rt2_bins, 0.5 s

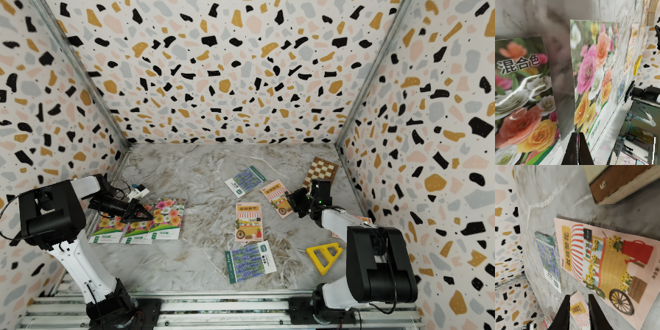R 374 -247 66, 63 40 -67, -57 -35 -75, 18. L 299 308 49, -5 -80 -60, -3 -60 80, 2. Camera -57 -59 797, 64 -2 -77, -1 -100 1

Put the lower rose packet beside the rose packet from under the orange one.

0 102 107 112 128 130 121 203 128 128 121 128 127 128 255
